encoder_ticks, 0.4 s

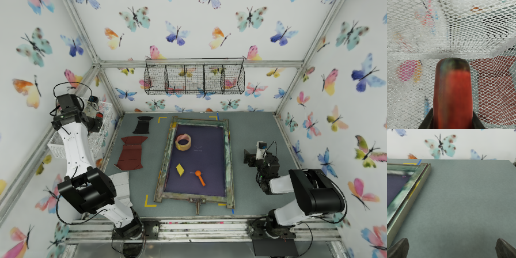R joints 2 90 14 57 0 0, 360 -291 90, 95 3 -33, 3 -100 0, 94. L joints 29 96 103 -56 6 33, 386 502 300, 62 23 -75, -1 -95 -30, 33. Camera -112 48 870, 63 0 -78, -1 -100 0
2070,3075,2206,2695,2045,2043,94,2382,3139,3217,1412,2120,2424,33

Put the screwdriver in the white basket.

2070,3075,2206,2695,2045,2043,94,2389,3131,3204,1430,2115,2429,0
